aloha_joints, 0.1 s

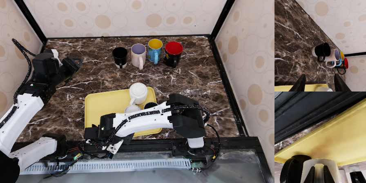R joints 89 109 81 -72 24 -58, 71 7 78, 39 -16 -91, 49 87 6, 15. L joints -11 58 43 -13 9 -54, 334 214 228, 84 -33 -44, 16 -62 77, 46. Camera -167 -45 821, 51 -1 -86, -3 -100 -1
[-0.189, 1.007, 0.758, -0.218, 0.166, -0.943, 0.49, 1.555, 1.902, 1.410, -1.249, 0.412, -1.020, 0.16]

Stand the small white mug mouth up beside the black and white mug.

[-0.149, 1.102, 0.773, -0.117, 0.392, -1.062, 0.49, 1.540, 1.702, 1.544, -1.221, 0.481, -1.083, 0.00]
